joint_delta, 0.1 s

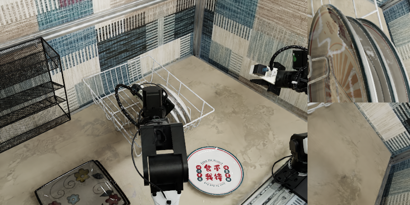R joints -26 37 35 -25 -29 -62, 267 -344 230, 91 9 -41, 37 -64 68, 22. L joints -36 112 72 17 15 -48, 437 -57 161, 57 -73 -38, -26 -60 76, 28. Camera -191 520 910, 57 -49 -66, -65 -76 1

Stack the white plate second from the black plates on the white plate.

R500500500500500500501 L500500500499500500496
